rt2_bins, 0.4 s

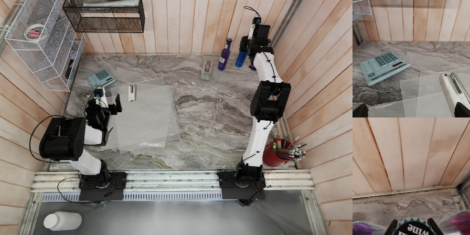R 636 -380 208, 85 -9 -52, -11 -99 0, 30. L 375 311 108, 98 2 -20, 2 -100 0, 95. Camera -165 -12 924, 46 -1 -89, -1 -100 0

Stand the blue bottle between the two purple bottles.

0 128 128 120 127 129 128 255 128 128 128 128 128 128 0
